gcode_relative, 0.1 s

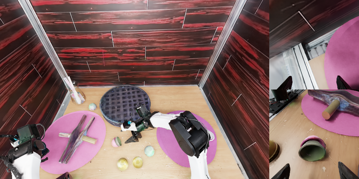R 260 57 63, -31 83 -47, 94 35 0, 77. L 98 481 160, 0 65 -76, 87 -37 -31, 70. Camera -75 -27 796, 70 3 -71, 2 -100 -3

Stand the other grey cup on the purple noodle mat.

T1 G91 G1 X0.4 Y1.6 Z-3.2 A-0.6 B-0.3 C-0.3 S75.7
T2 G91 G1 X0.0 Y0.0 Z0.0 A0.0 B0.0 C0.0 S70.0
